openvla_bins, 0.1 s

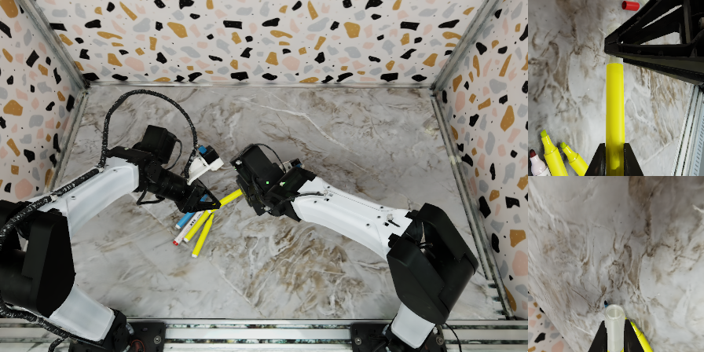R -35 27 803, -31 -3 95, 46 87 17, 14. L -116 64 781, 73 37 57, 47 34 -82, 14. Camera 819, 0 -47 -88

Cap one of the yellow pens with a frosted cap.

135 124 130 129 130 129 0 127 129 127 126 127 128 82
